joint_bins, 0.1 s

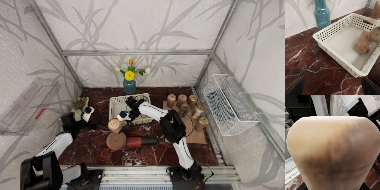R joints 41 124 99 -52 -80 -81, 226 106 200, -61 78 -17, 78 63 8, 59. L joints 15 74 32 4 46 31, 339 269 149, 71 -56 -42, -63 -78 -3, 94. Camera -91 -45 878, 64 -1 -76, -4 -100 -1

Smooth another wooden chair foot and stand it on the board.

128 130 130 124 128 125 52 129 128 128 127 128 128 254
